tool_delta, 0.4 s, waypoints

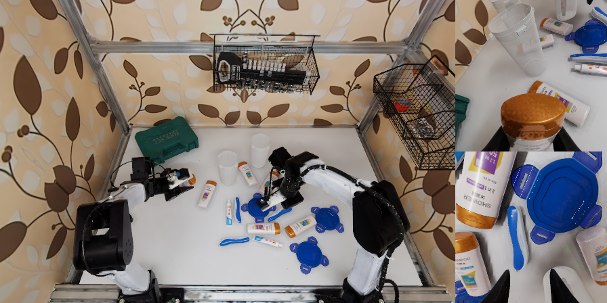R 191 823 424, -5 100 3, -43 -5 90, 43. L -151 780 485, 75 50 43, 30 32 -90, 42. Camera 887, -1 78 63, 100 1 0

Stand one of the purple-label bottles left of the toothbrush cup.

R497486508506495497501 L492433484513522484495
